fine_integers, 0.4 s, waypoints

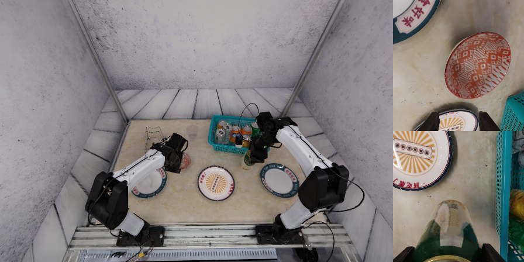R 306 -210 193, 9 24 -97, 96 -26 2, 66. L 303 153 121, 34 -11 -93, 90 -24 36, 39. Camera -139 55 875, 67 0 -75, -1 -100 -1
30583,-20977,19311,-23669,-18152,-3329,6567,30316,15262,12116,22398,17207,2973,3922

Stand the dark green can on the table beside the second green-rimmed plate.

25788,-22335,14578,-21413,-21174,-1780,5256,29789,16277,11442,22525,18144,2738,3960
